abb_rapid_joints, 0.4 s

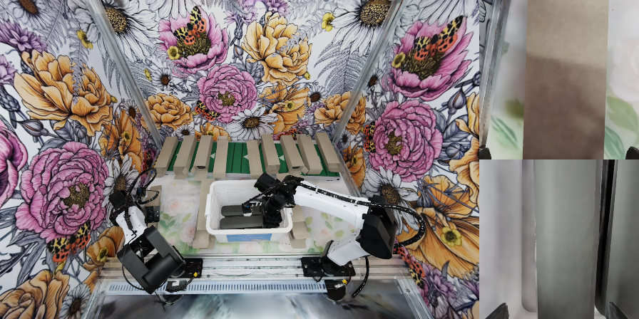R joints 51 84 65 -59 -12 -40, 154 -52 120, -3 29 -96, 100 6 -1, 66. L joints 47 64 37 -38 9 35, 194 470 76, 40 19 -89, 19 -97 -13, 94. Camera -176 30 853, 67 2 -74, 0 -100 -3
T_ROB_R: MoveAbsJ [51.0,84.3,65.0,-58.8,-12.3,-40.4], vmax, fine, tool0;
T_ROB_R: g_MoveTo 66.4;
T_ROB_L: MoveAbsJ [46.7,63.9,37.2,-37.9,8.9,34.9], vmax, fine, tool0;
T_ROB_L: g_MoveTo 94.5;

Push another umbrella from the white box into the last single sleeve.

T_ROB_R: MoveAbsJ [51.1,85.9,56.2,-47.1,-11.8,-39.4], vmax, fine, tool0;
T_ROB_R: g_MoveTo 65.8;
T_ROB_L: MoveAbsJ [48.5,69.1,28.7,-25.1,9.6,37.9], vmax, fine, tool0;
T_ROB_L: g_MoveTo 95.0;
